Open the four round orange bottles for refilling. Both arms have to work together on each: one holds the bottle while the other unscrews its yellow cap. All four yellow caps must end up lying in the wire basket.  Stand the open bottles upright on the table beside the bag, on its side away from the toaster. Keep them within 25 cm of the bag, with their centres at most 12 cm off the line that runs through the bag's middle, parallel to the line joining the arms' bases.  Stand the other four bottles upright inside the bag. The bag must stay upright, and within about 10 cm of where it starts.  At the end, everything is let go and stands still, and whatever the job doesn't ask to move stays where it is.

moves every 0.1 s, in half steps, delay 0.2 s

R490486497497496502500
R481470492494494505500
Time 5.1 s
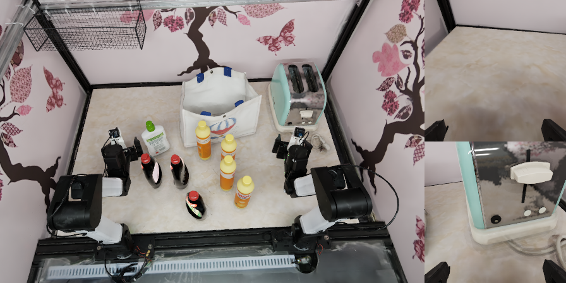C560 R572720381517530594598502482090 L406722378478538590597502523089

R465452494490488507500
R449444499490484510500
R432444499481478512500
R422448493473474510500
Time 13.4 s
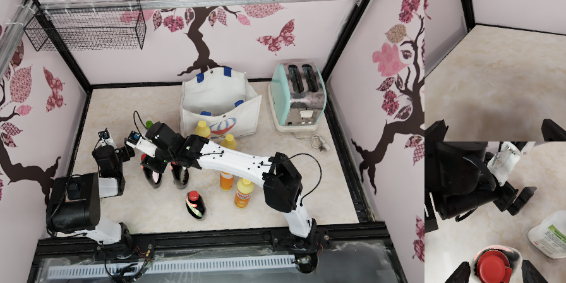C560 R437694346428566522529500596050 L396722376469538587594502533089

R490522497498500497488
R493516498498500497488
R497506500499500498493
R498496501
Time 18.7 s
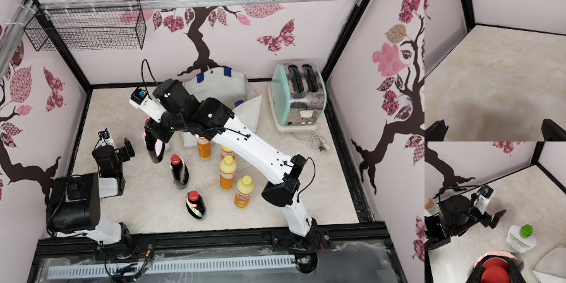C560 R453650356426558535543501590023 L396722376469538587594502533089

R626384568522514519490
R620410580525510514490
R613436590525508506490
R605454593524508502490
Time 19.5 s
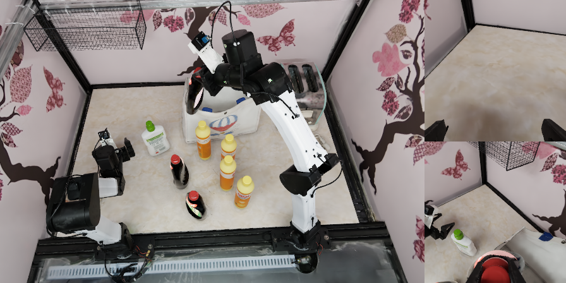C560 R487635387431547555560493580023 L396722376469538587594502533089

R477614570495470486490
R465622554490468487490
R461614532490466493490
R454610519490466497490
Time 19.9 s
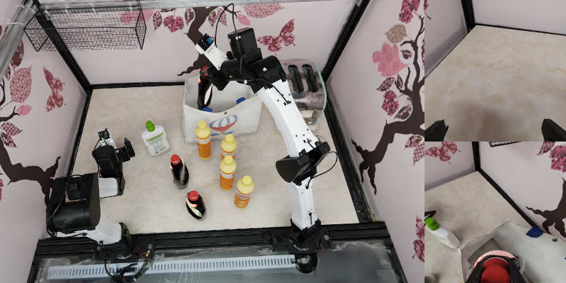C560 R487655400433558546553493585023 L396722376469538587594502533089

R454598509490468500490
R454588505491470502490
R458566504492474503490
R460550497495474504490
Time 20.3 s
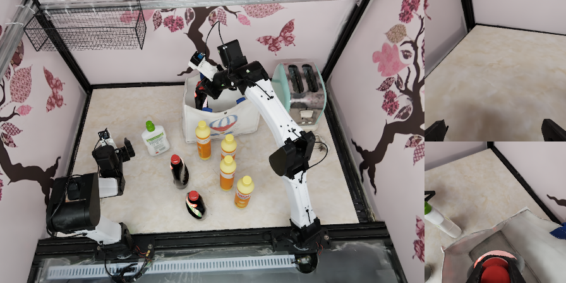C560 R481675404431564533543499591023 L396722376469538587594502533089

R464532492496476505490
R466516485498478507490
R471502484500482507490
R473498488502484506490
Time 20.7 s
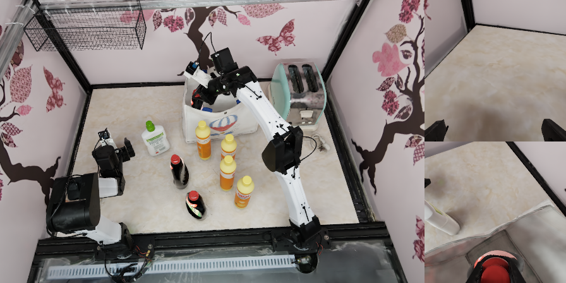C560 R477687407430567526537502593023 L396722376469538587594502533089

R477500492503486508490
R480506497504488505490
R487502492502488506490
R490502490500488503490
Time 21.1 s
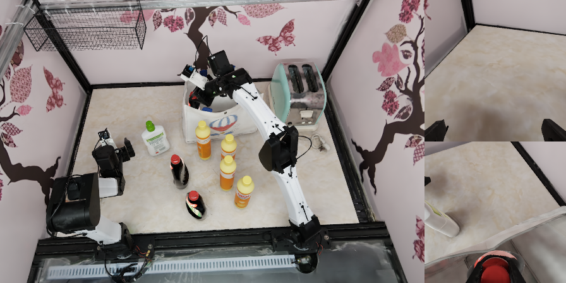C560 R474689407429566526535501594023 L396722376469538587594502533089

R492504486498490504490
R494500485497490502490
R494496482497490502490
R494488482498490504490
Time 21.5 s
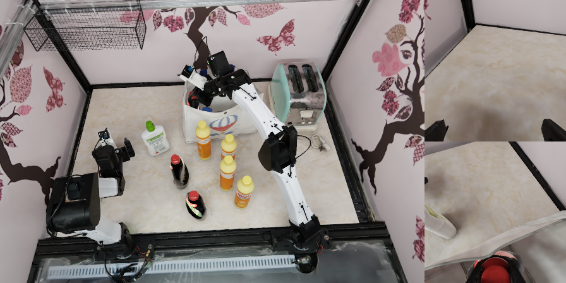C560 R474691408429566526534500594023 L396722376469538587594502533089

R495488484498492504490
R496490485497494502490
R499492488
R500492493
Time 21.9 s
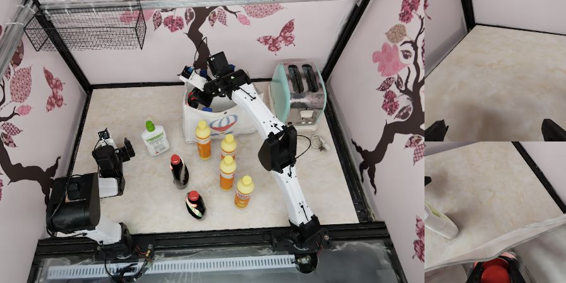C560 R473690407428565523531500595023 L396722376469538587594502533089

hold
R502504499
R503508500
R501508502
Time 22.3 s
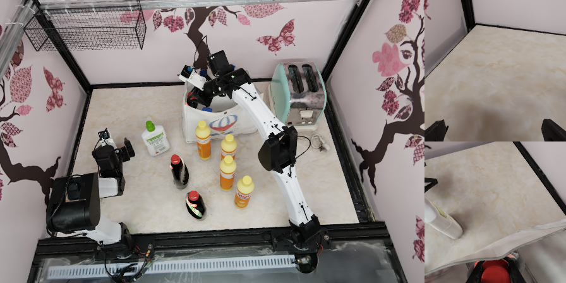C560 R473688406427564522530501595023 L396722376469538587594502533089

R501508502
R501508502
R501508502
R501508502
R501508502
R501508502
R501506502
R501504502
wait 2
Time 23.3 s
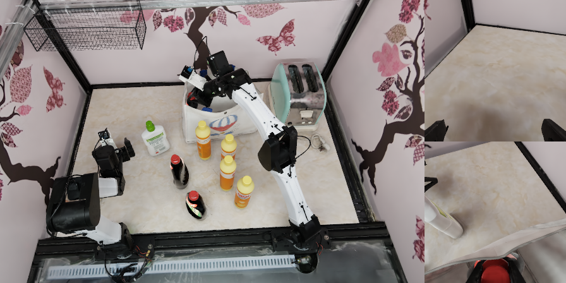C560 R473689406427565522530501595023 L396722376469538587594502533089

R500504503503500500490
R499506506507500502490
R499512506507500502490
R500500503508500504490
R507504500504502499490
R509514498500502497490
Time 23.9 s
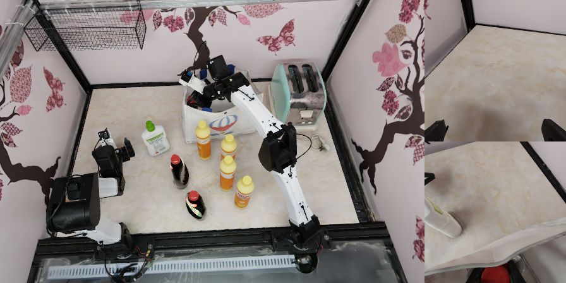C560 R472694406426564521529502596023 L396722376469538587594502533089

R517552492490504487490
R523586488479506478490
R525586486479506478490
R525584486479506478490
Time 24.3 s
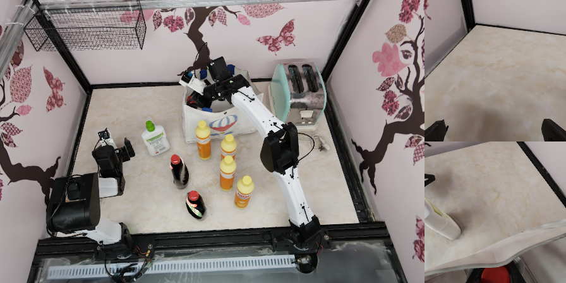C560 R472694406425563522528501596023 L396722376469538587594502533089

R525584486479506478490
R525584486479506478490
R525584486479506478490
R525584486478506477490
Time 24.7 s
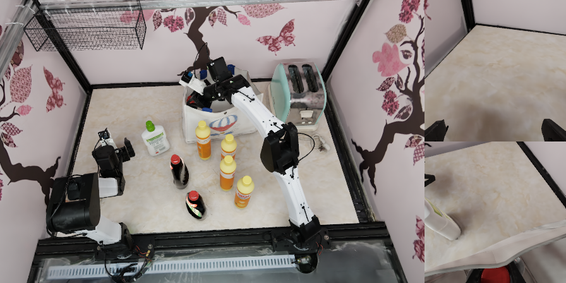C560 R471694406425563521528501596023 L396722376469538587594502533089

R518542491488504484520
R512502496498504494520
R516480495498504497517
R518452494500502500500
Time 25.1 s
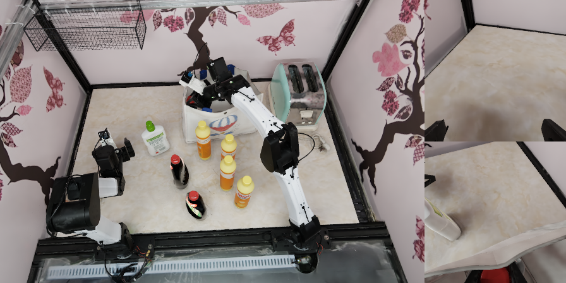C560 R472695406426564522529501596041 L396722376469538587594502533089

R525424494501502504500
R527402492503502508500
R523424490502502506500
R522450489
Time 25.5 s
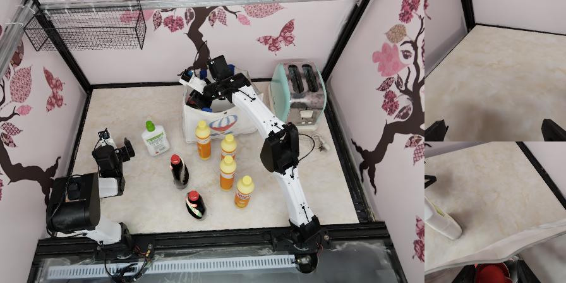C560 R472689406425562523529500596041 L396722376469538587594502533089

R519468486
R515466486
R516464488
R514464489
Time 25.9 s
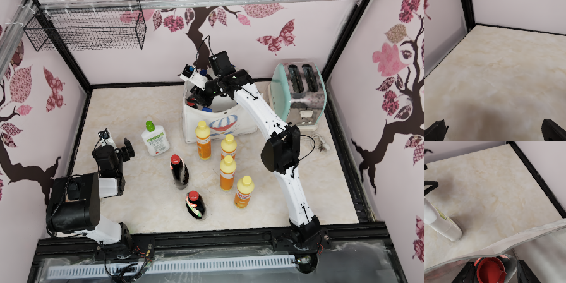C560 R473687406425562523529500596041 L396722376469538587594502533089

R513462490
R510462493
R504470495
R500482497
